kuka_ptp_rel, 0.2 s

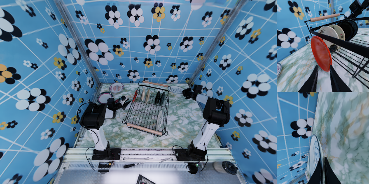R joints -17 121 80 -1 -21 63, 546 -408 76, 76 14 -63, -58 -27 -77, 6. L joints -2 113 38 59 48 21, 419 164 99, 61 -77 -18, -79 -59 -15, 29. Camera -47 67 798, 64 1 -77, 1 -100 0

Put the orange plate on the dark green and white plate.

R: PTP_REL {A1 0.01, A2 -0.03, A3 -0.13, A4 0.89, A5 -0.33, A6 0.11}
R: GRIP(0.0)
L: PTP_REL {A1 -0.05, A2 0.35, A3 0.03, A4 0.33, A5 0.09, A6 -0.06}
L: GRIP(29.8)
